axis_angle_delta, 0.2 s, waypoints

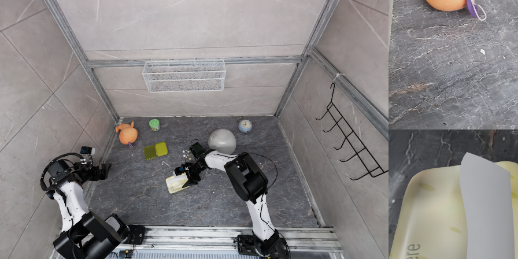R 259 63 35, -30 69 -66, 89 44 5, 66. L 246 447 176, 78 0 -63, 0 -100 0, 94. Camera -99 -57 876, 64 8 -76, 8 -100 -4

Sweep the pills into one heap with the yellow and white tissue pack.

right position: 0.4 1.0 -1.2; rotation: -0.16 0.23 -0.96 15.0; gripper: 2.6
left rotation: -0.28 -0.46 -0.84 0.1
